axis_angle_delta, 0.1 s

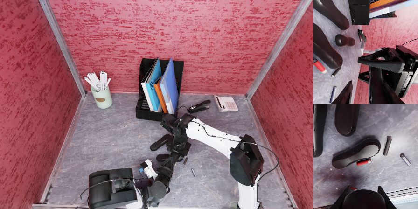R 252 -26 102, -11 7 -99, -46 -89 -1, 44. L 207 4 113, 88 -45 -11, 12 -2 99, 50. Camera -111 81 910, 65 -1 -76, -1 -100 1

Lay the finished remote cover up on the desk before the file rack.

right position: 0.3 -0.6 0.2; rotation: -1.00 -0.07 -0.01 1.2; gripper: 0.0
left position: -0.6 -0.3 -0.1; rotation: 0.56 -0.15 -0.81 1.9; gripper: 5.0
